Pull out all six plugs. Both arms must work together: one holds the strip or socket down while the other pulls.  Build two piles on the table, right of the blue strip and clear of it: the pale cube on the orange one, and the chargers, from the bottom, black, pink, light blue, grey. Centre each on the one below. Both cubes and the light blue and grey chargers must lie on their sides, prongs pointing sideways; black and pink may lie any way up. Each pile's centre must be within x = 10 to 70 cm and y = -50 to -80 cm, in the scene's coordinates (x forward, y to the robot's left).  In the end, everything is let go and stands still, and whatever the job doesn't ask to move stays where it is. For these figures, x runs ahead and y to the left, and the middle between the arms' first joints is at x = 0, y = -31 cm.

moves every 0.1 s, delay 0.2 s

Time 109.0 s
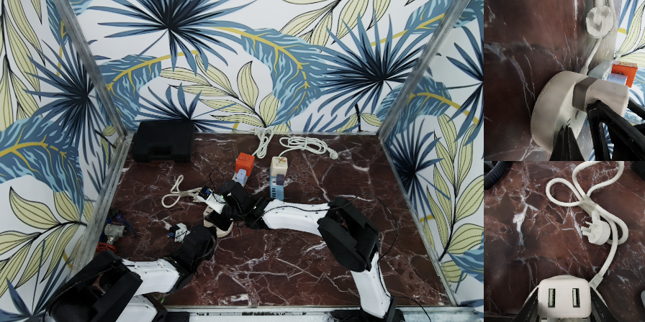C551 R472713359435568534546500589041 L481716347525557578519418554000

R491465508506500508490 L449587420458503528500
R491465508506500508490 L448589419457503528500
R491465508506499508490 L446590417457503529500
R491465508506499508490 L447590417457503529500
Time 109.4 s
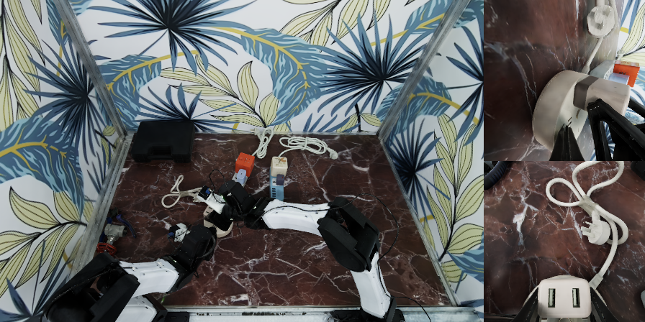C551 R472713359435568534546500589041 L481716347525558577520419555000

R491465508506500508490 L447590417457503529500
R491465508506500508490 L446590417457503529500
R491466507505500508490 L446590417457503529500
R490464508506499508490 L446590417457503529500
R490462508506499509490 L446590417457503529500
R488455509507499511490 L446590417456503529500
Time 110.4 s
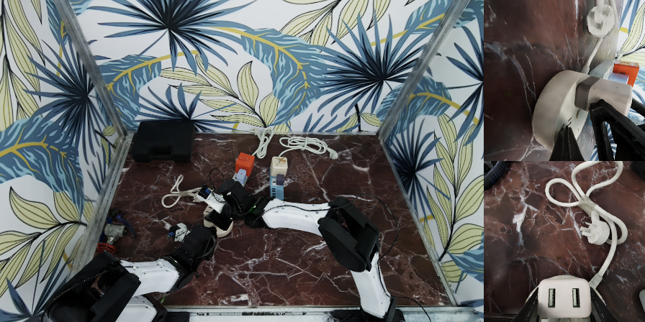C551 R472713359435568533546500589041 L481716347525558577520419555000

R484449511510499513490 L485527476488500508500
R498497500 L492516488494500504500
R506540494494499492490 L499504501500499500500
R508556492491499488490 L499506500
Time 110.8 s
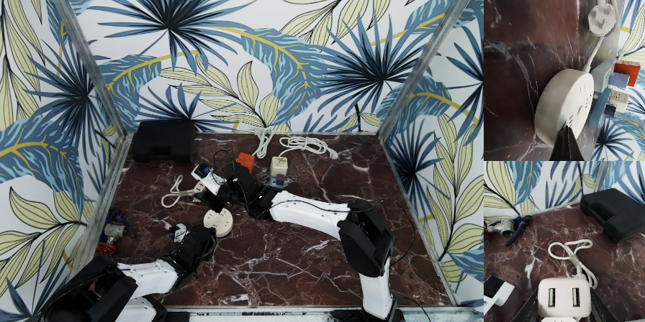C551 R464680365421542544547496588041 L481716346525559577520419555000

R508557492491499487490 L498507499
R509557492491499487490 L496507497
R509556492491499487490 L496507497
R509555492491499487490 L496507496
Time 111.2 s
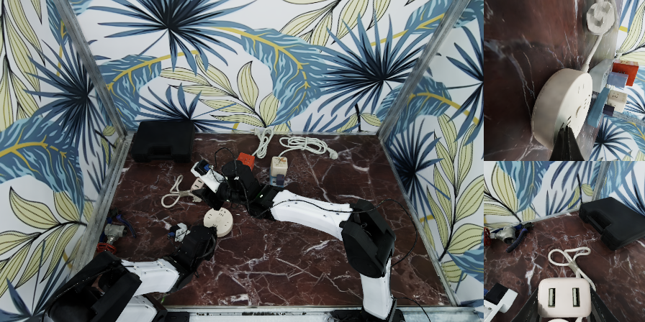C551 R464680365420542543546496589041 L481716347526558578519418554000

R507549493492500489490 L496507496
R505533495495500492490 L496507496
R503513498498500497490 L496507496
R500497501 L496507496
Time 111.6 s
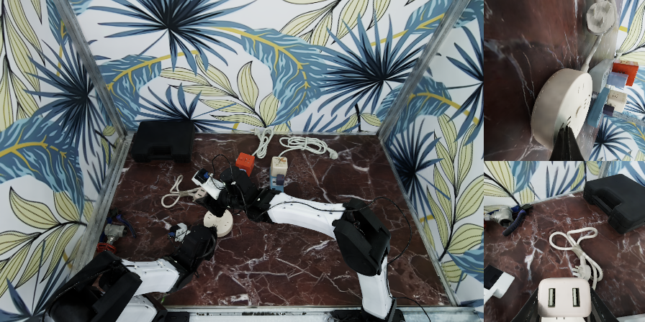C551 R466693363425553540546498589041 L481716347526558578519418554000

R499492502 L495507496
R499493501 L496507496
R499493501 L496507496
R499493502 L496507496
R499493501 L496507496
R499493501 L495507496
R499494501 L495507496
R500494501 L496507496
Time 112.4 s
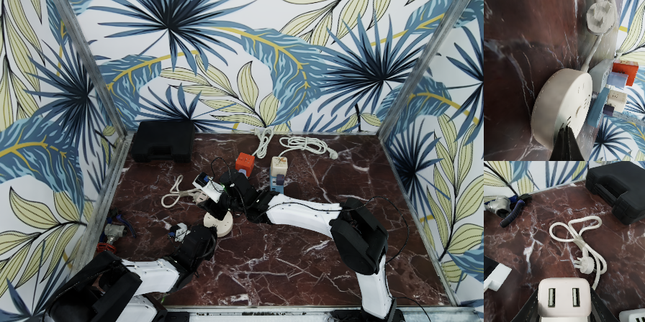C551 R466696362426555539545498589041 L481716347526558578519418554000

R500495501 L496507496
R500496500 L496507496
R500496500 L496507496
R515504494498498493490 L496503496
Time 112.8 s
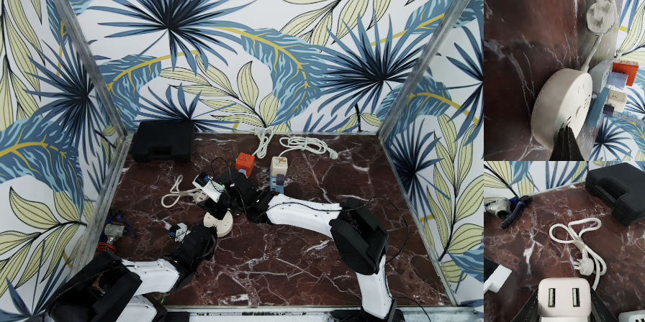C551 R466695363426554539545498589041 L481716347526558578519418554000

R530512489496496485490 L496500497
R558515481493493474490 L496491497498499502500
R582516477492492466490 L497483497
R599513475491491461490 L498473499500499500500
R605513472490490459490 L500464504503499499500
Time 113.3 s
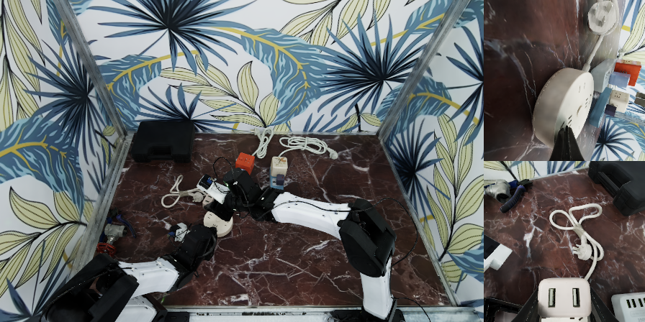C551 R475696360432564535542494591041 L481716346526560575521420557000

R607514471489490458490 L504460510506498496500
R610516470489490456490 L506457515509498494500
R609513472489491457490 L507461518511497493500
R607508474490491458490 L507464518512497493500
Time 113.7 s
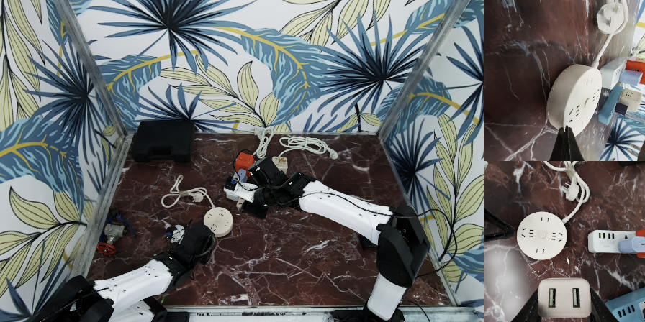C551 R505695356454584528532486594041 L479714342524568569526427563000

R604507476491491459490 L508465520513497492500
R603507477492490459490 L509462522515497492500
R603511477492490459490 L510460523516497491500
R604515476491491458490 L511460524516497491500
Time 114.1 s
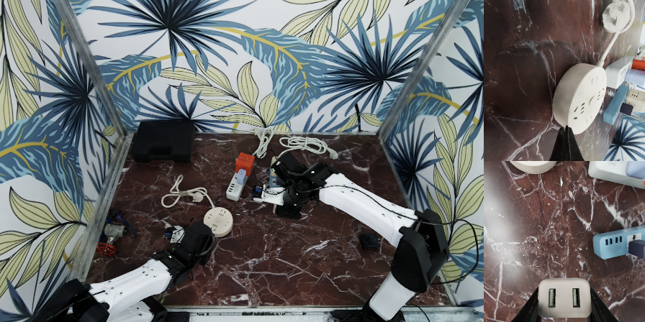C551 R535696353484596522521481596041 L479715340523571566528430565000

R604515478490491458490 L509463523515496491500
R604513480490491457490 L507469520513496493500
R602510481491491458490 L504478514510497494500
R601508482491491458490 L503485510507498496500
